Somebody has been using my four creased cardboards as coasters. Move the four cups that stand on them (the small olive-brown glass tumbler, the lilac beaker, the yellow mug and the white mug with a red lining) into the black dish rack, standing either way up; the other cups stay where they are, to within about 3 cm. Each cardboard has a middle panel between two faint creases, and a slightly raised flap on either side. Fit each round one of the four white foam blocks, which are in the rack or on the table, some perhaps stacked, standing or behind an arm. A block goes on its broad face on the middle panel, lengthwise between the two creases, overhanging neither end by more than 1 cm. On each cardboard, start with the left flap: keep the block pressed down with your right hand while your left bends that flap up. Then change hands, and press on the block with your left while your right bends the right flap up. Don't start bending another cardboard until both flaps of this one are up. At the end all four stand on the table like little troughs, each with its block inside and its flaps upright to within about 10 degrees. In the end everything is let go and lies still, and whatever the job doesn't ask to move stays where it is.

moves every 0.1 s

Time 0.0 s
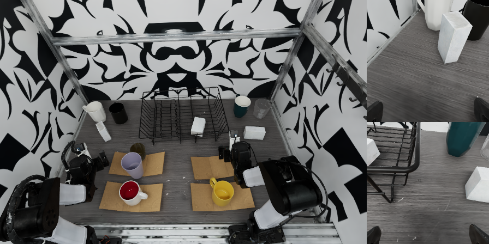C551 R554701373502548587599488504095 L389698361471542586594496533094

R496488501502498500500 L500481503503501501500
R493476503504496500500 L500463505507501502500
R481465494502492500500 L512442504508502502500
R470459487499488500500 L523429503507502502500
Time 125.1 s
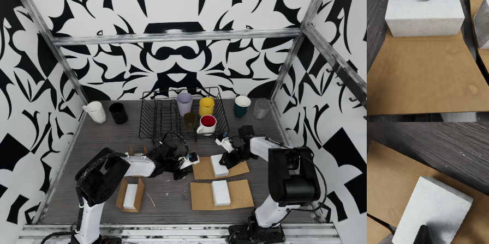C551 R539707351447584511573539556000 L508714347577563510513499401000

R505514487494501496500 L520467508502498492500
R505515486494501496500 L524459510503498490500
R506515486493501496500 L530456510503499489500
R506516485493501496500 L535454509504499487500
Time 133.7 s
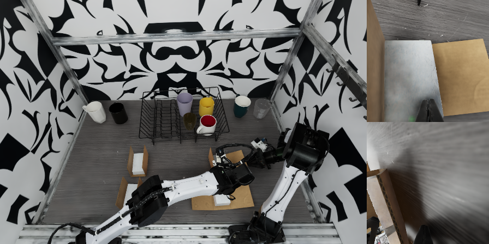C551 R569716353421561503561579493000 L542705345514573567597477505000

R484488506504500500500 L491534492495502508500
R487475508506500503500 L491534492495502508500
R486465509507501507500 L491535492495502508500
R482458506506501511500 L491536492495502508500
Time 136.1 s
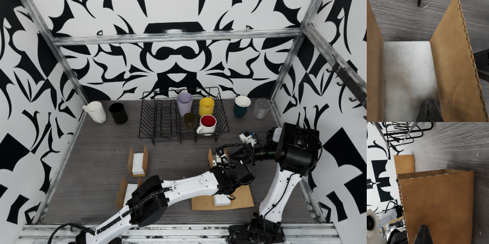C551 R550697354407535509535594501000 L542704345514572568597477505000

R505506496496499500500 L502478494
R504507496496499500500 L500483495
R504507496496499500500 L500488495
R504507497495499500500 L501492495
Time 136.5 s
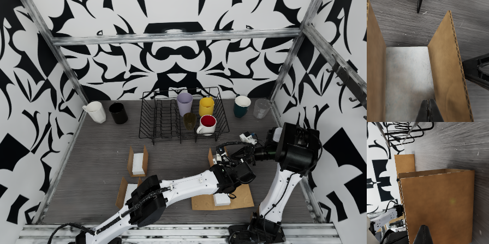C551 R550697354406534508534594501000 L542701345514572568597476506000

R504507497496499500500 L501492495
R503505497497499499500 L502492495
R501502497 L501493497
L500496500
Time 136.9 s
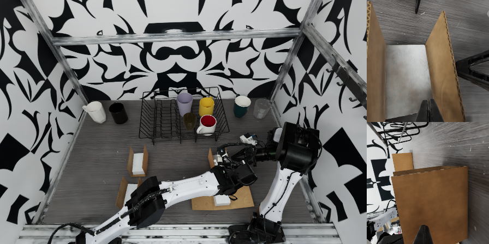C551 R551698353407535506535594499000 L542699344514571569597475505000

hold
L499502502
L499503501
L500503500
L500503500
L500503500
L500503500
L500503500
L500503500
L500503500
L502484496501501499500
L504465493503501497500
R507493501503499500500 L503464493504504496500
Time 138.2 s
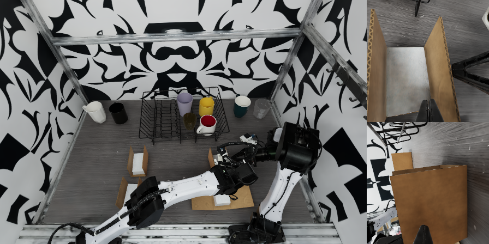C551 R551698353407535506535594498000 L542696343515570570597475505000

R514486503505498499500 L502467493505508495500
R513477497511494497500 L494469489505516498500
R507471489516491494500 L490473487505523502500
R492464474521488493500 L486469480505532504500
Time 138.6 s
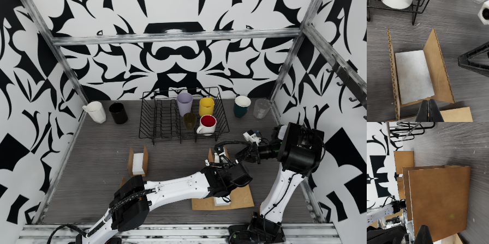C551 R554693352407537506538592509000 L537688339523568570597477491000

R481457465525487491500 L486462476506540504500
R474467457526485490500 L483467473506545504500
R470479455526483489500 L482475476507548504500
R469504451526479485500 L478493479509546502500
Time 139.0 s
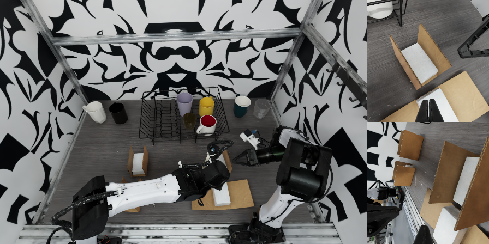C551 R546681338411545504543583536000 L527678331543568559588484454000

R470523450527476481500 L476508479510544500500
R475540454528475478500 L473521477511545498500
R480548461529476477500 L473523477512546495500
R488546475526481479500 L468531476513549493500
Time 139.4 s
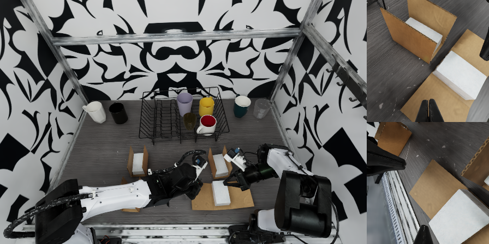C551 R536691318421560493543563564000 L510690325559569543565491425000

R494540487523485482500 L465536475513552492500
R500531503517492488500 L473539473512553492500
R503526510511496493500 L482537473511552493500
R503517513508499496500 L501525476509543492500
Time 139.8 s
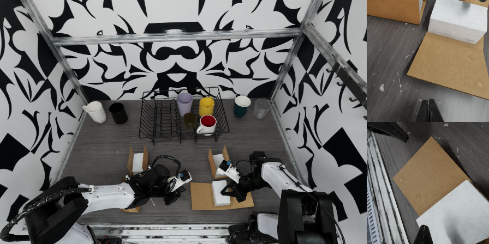C551 R535700314428570494542549576000 L497705321570568520530496405000

R502510512506499498500 L510521479507534493500
R501506509505500499500 L511511482505523494500
R500504507504500499500 L508503488503515494500
R500504505503499499500 L506498492502510494500
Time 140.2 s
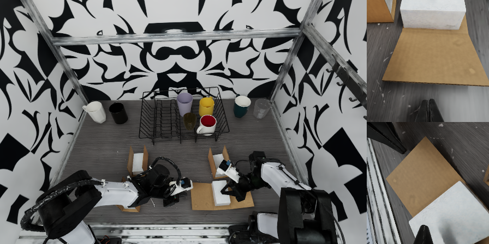C551 R535701316429570496542547577000 L498710317574567509512500401000

R500503505 L505499493500507495500
R500502504 L504501494499506496500
R500502503 L503502494499505497500
L502502495499504497500
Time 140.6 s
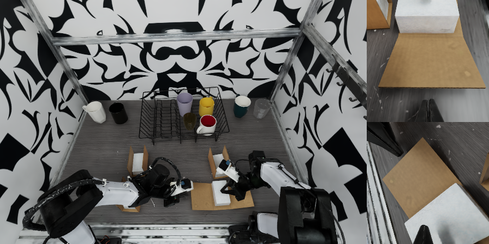C551 R535702317430571497542545579000 L499709317576565507508501400000

L500501496499503498500
L499502497
L498503498
L498503498
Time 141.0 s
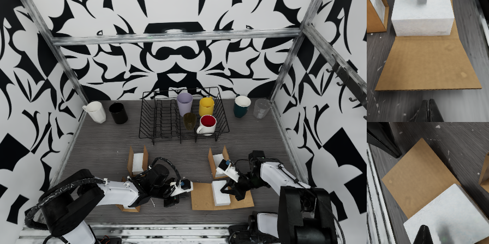C551 R535702317430571497542545579000 L500709316578563504505500400000

L499502499
hold
hold
R500506499 L497510500499499502500
R500514500 L496520499498498503500
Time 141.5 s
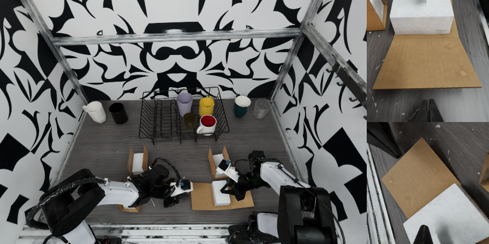C551 R535703317430571497542545578000 L499711315577563504505499400000

R502516499500500498500 L496522500498498503500
R504513500500500496500 L498517501
R506509501502500495500 L507505504
R507510501501500494500 L510505503
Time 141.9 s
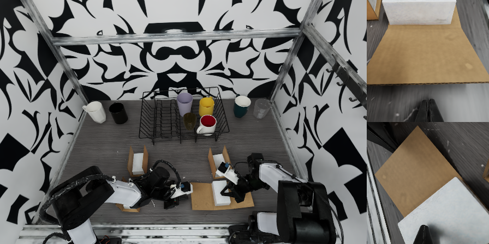C551 R535706316431572496543546578000 L500715315577563503505499400000

R507509500500500494500 L515505502
R507509500500500494500 L519505503500498503500
R507509499500500494500 L521491503500498501500
R508510499500500494500 L522476504500498499500
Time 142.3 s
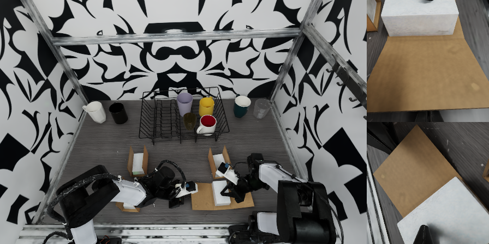C551 R535707316431573496543545578000 L504714316578563503504500400000

R508510499499500493500 L522468505500497498500
R509511498499500493500 L525460505501497497500
R509512498499500492500 L530459504501498496500
R510512498499500492500 L533462504501498496500
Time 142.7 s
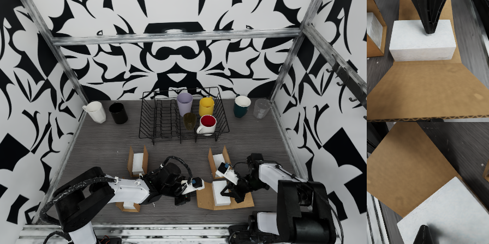C551 R535707316431573496543545578000 L512706317580561503504500400000

R511513497499500491500 L533470504500497497500
R511514497499500491500 L532477503500497498500
R511513497499500491500 L529485503499497499500
R510512497499500492500 L526493503499497500500
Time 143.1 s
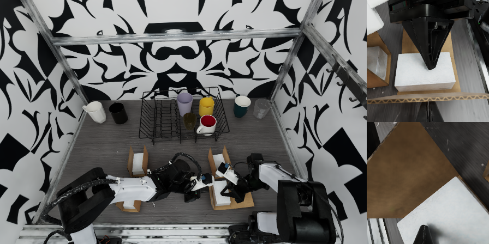C551 R535707316431573496543545579000 L522699318582557504504501400000

R509511497499500493500 L516498503499497501500
R509510497499500493500 L509498502499497501500
R508509498499500494500 L505496502499497501500
R508508498499500494500 L505495502
